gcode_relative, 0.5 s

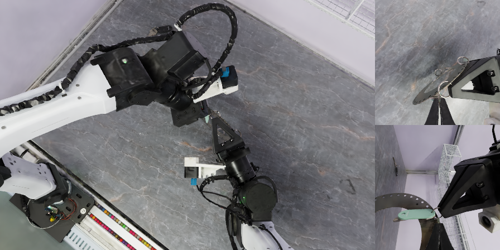R 350 56 161, 48 86 16, -13 -11 99, 2. L 355 93 181, 32 -47 -82, -68 -72 15, 2. Camera 169 7 769, 22 16 -96, 58 -81 0

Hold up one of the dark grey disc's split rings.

T1 G91 G1 X0.3 Y1.7 Z-8.2 A0.0 B0.0 C0.0 S0.0
T2 G91 G1 X0.0 Y0.5 Z-0.3 A-0.1 B-0.1 C0.0 S0.0
